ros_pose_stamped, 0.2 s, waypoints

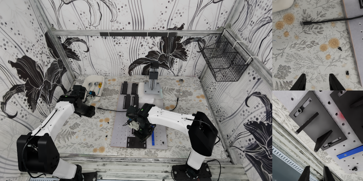R 157 -56 100, -18 8 -98, 65 -73 -18, 20. L 334 249 146, 32 -12 -94, -37 -93 -1, 38. Camera -128 -11 869, 65 -3 -76, -7 -100 -2
right_pose: {position: {x: 0.1574, y: -0.0558, z: 0.1003}, orientation: {x: -0.929, y: -0.358, z: 0.070, w: 0.069}}
right_gripper: {position: 0.0195}
left_pose: {position: {x: 0.3341, y: 0.2491, z: 0.1457}, orientation: {x: 0.967, y: -0.189, z: 0.171, w: 0.029}}
left_gripper: {position: 0.0381}

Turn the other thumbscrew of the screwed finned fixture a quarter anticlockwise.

right_pose: {position: {x: 0.1647, y: -0.0604, z: 0.1105}, orientation: {x: -0.971, y: -0.223, z: 0.038, w: 0.082}}
right_gripper: {position: 0.0199}
left_pose: {position: {x: 0.3340, y: 0.2490, z: 0.1457}, orientation: {x: 0.967, y: -0.189, z: 0.171, w: 0.029}}
left_gripper: {position: 0.0382}
